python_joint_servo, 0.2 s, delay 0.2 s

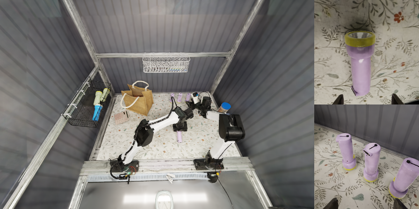R joints -3 103 55 25 -30 -13, 492 -241 149, 82 46 -34, 50 -87 1, 57. L joints -60 130 120 -71 6 -56, 224 -121 101, -1 -19 -98, -8 -98 19, 50. Camera -133 62 875, 63 0 -77, -2 -100 -1
right.servo_j([-0.055, 1.789, 0.955, 0.440, -0.518, -0.228])
right.gripper.move(0.057)
left.servo_j([-1.056, 2.261, 2.087, -1.231, 0.106, -0.976])
left.gripper.move(0.050)

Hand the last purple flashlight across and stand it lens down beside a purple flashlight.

right.servo_j([-0.072, 1.749, 0.947, 0.383, -0.575, -0.249])
right.gripper.move(0.056)
left.servo_j([-1.060, 2.285, 2.106, -1.255, 0.086, -0.987])
left.gripper.move(0.048)
